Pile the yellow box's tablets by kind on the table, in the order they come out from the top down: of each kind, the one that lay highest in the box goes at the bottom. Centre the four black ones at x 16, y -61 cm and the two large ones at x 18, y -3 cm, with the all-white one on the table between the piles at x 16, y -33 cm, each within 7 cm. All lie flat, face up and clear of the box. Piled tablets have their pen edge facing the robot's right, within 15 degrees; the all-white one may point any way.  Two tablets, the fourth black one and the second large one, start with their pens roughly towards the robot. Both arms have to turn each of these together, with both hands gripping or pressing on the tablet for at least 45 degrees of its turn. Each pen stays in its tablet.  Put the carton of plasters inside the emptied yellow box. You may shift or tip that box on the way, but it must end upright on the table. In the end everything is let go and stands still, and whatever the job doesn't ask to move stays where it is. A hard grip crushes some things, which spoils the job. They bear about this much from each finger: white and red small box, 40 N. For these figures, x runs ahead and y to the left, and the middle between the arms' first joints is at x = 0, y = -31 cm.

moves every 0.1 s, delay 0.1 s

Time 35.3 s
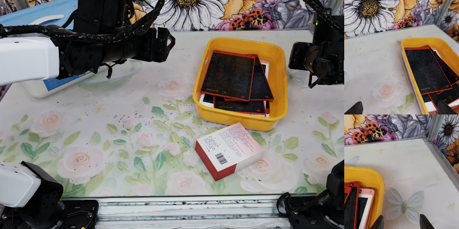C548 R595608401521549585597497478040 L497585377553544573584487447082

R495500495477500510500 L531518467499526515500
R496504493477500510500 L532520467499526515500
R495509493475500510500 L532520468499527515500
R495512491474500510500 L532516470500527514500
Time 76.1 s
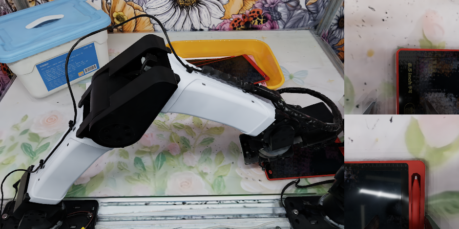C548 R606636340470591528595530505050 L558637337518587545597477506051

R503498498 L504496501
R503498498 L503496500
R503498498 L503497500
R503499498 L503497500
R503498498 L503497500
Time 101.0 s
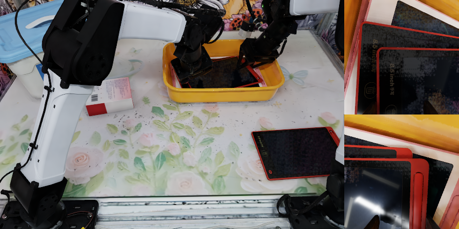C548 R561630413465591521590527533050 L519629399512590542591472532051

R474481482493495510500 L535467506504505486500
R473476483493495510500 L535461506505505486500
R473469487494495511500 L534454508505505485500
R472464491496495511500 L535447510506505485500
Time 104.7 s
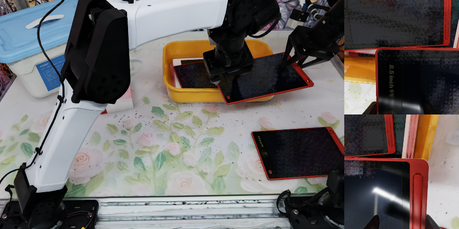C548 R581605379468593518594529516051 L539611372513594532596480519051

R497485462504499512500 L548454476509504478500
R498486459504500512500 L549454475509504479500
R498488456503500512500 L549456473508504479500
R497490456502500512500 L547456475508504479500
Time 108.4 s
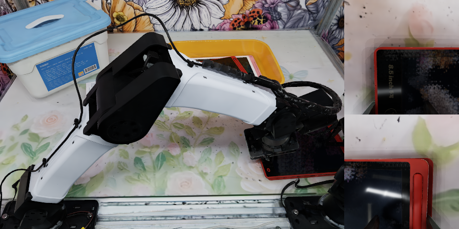C548 R605635340468591528595532505050 L562637338524590536596472505051

R511498500501500496500 L483492498499499503500
R510498500501500495500 L484492499499499504500
R510498500502501495500 L485492499499499503500
R511498500502501495500 L485492499499499503500
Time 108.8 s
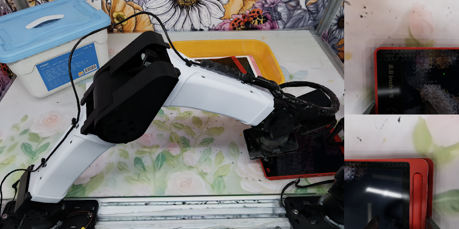C548 R605635340467590528594533506050 L562636338525590536596472505051

R511498500502501495500 L485492499499499503500
R510498500501500495500 L485492498499499504500
R509498500501500495500 L488492499499499503500
R508499500501500495500 L492492500
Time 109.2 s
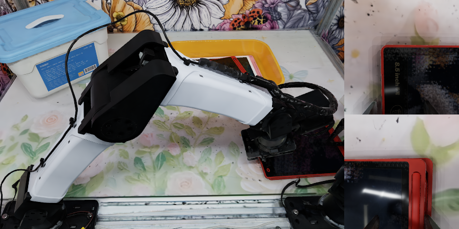C548 R606634340468590528595532506050 L559637337522591534597475506051

R507499500501500496500 L497492501
R504498500 L500492502
L502494502
R499498500 L502497502
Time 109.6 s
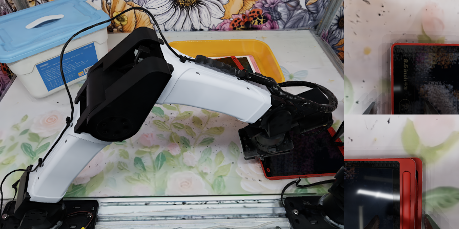C548 R608635340471591529596528506050 L558635336521592534597475506051

R498498500 L502499502
R498499500 L502500502
R498499500 L501500502
R498499500
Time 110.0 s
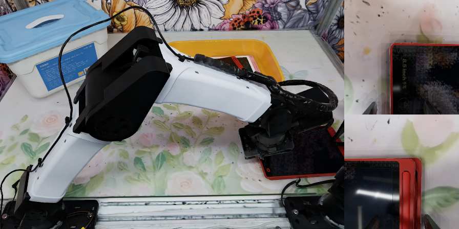C548 R608634340472591529596528506050 L558635336521592534597475506051

R498499500
R498500500
R498500500
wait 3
R500493500 L499493501
R502486501 L497486501
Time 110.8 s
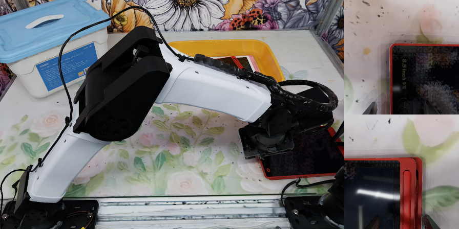C548 R608634340471591529596528506050 L558635336522591534597475506051

R502472505 L493471504
R500461507 L490458507
R487457519500499501500 L483450520500499501500
R473458529498498502500 L477449530500498502500
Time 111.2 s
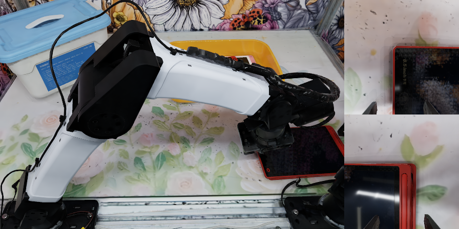C548 R610623344474591531596525507050 L556626338522591535596474508051

R466467532497498503500 L473460533500498504500
R470475529496501503500 L472471530499499506500
R476480527496504503500 L475478524498501506500
R484489519495505502500 L483484514498503505500
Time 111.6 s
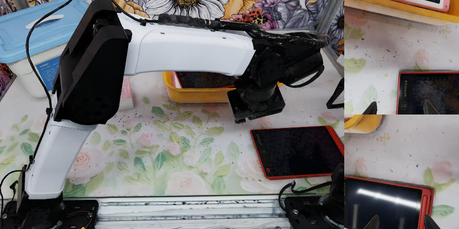C548 R599612355470591530595527515050 L548615351518591537596476513051

R485492523496504501500 L483485515498503504500
R483494526496503500500 L482485518498502503500
R479493534497502499500 L480484524497501503500
R487496526498503499500 L485485518498501501500
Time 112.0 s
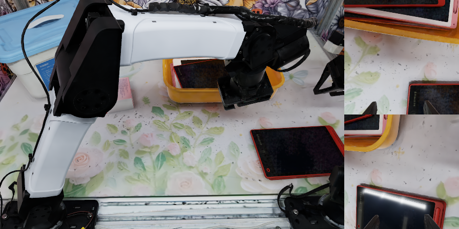C548 R592608362467591526594530516050 L542613358513592537597480515051

R488500528499503498500 L485489518498502501500
R487504532499503498500 L484495518497503502500
R481504540500501497500 L482498522497502503500
R486504534501501497500 L484498519497502502500
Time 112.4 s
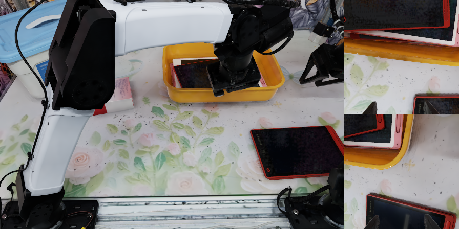C548 R585608370466591523594531516050 L536611366511592537597482518051

R487503535502502497500 L485498520498502502500
R485503538502502497500 L486499520497502502500
R480504544502500497500 L484500524497502502500
R485505537502501497500 L487501520497502501500
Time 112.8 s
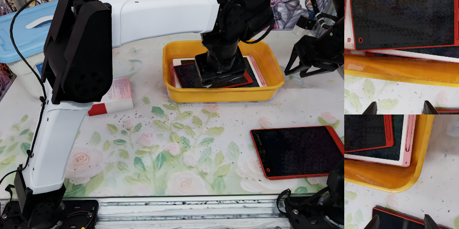C548 R579608380466591522593531518050 L530610374508593537596483520051

R486505536502501497500 L487505521497502502500
R484505537502501497500 L487508521497502503500
R478505543502500497500 L485509526496502503500
R483506535 L488511521496502503500
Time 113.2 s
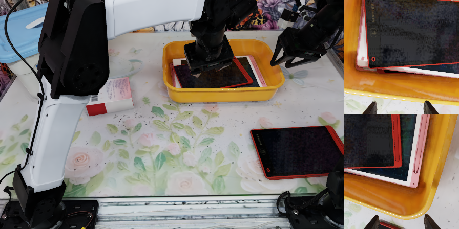C548 R573608390466591522593530520050 L524608382507592538596484523051

R484506534501501498500 L487515522495502504500
R483506536501501498500 L487518521495502505500
R480506539501500497500 L487517524495502504500
R482508531 L487517521495501504500
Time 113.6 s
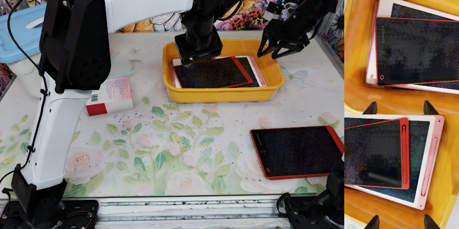C548 R566608401465591523593530523050 L518608391504592538596486525051

R485509524500500497500 L489516517495502504500
R489508521 L493515512495503503500
R491508521 L495515510495503503500
R491509518499501497500 L496515509495502503500
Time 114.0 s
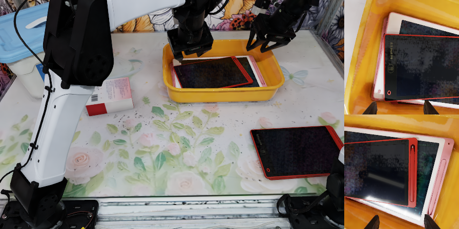C548 R562608407465591523592530524050 L514608397501593538596488527051

R493510514 L497516508495502502500
R494510512 L498516506495502502500
R495509511499501497500 L498516505495503502500
R495509512 L499516505495503502500
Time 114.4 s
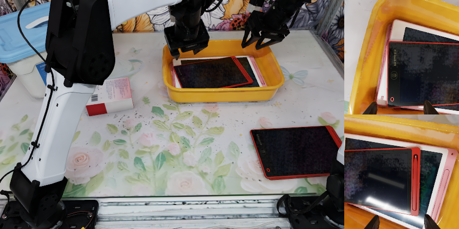C548 R560609410465591522592530524050 L512609399500593538595489528051

R494509512500500498500 L499516505495503502500
R495510511 L499516505495502502500
R496510508 L501516503495502502500
R497509507 L502515501495502501500
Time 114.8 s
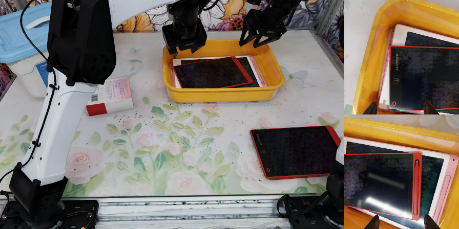C548 R559609412465591521592530525050 L510609401499593537595489528051

R497509506 L503515499495503501500
R498508506 L503515498495503501500
R498509505 L503515499495503501500
R498510505 L503515499496503501500
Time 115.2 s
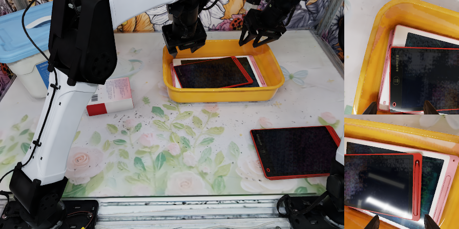C548 R558609412465591521592530525050 L510609401499593537596490527051

R498508505 L502514499496502501500
R499505505 L502509499497501501500
R501501505 L501504499
R501499504
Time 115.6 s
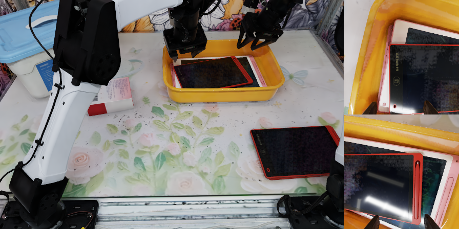C548 R558611413466592521593529524050 L511613401499594533596492526051

R501499502 L500498500
L500497500
L500498500
L500498500
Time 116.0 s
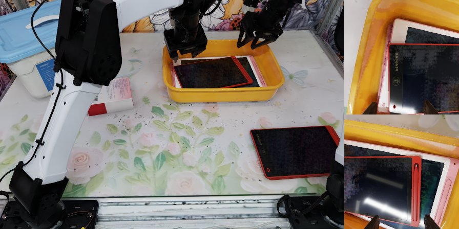C548 R558611414467592522593528524050 L511613401499594533596492526051

L500498500
L500498500
hold
L500498500
L500498500
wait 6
R500506499 L500504501
R499512499 L501510501
R499522499 L501521501
R499528500 L501529501
R499530502 L502531502
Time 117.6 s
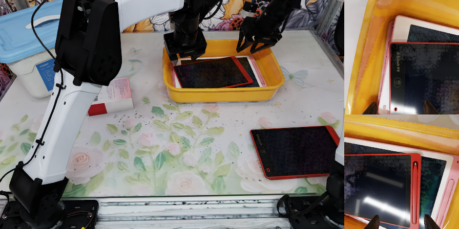C548 R558617412467592520593528524050 L510619400497595531596494526051

R499527504 L503525504503500498500
R498520506503500500500 L505517506504500497500
R498517507503500500500 L505511506504500497500
R498516506 L505507506505500497500
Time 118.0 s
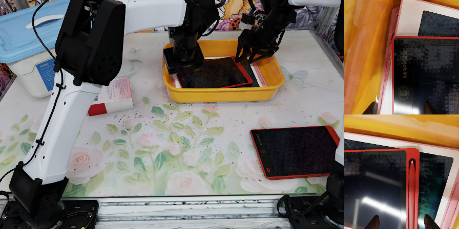C548 R558624413467592521593528524050 L510628400497595530596495526051

R499518503 L504507504504500497500
R499519501 L503507503503500498500
R499518501 L503503504503500498500
R499516501 L503502504503500498500
